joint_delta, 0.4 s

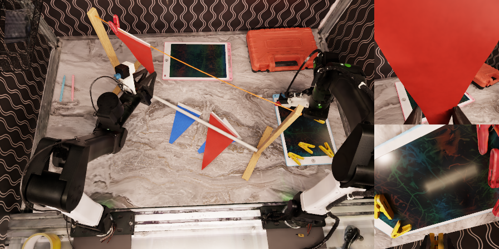R joints -10 103 79 -65 13 -79, 319 -402 92, -3 -22 -97, 93 -37 6, 14. L joints -15 100 37 63 19 -14, 437 137 191, 84 -54 0, -53 -82 24, 34. Camera -7 29 866, 37 -1 -93, -4 -100 -1

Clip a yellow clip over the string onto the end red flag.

R559472673369316608486 L500500500500500500494
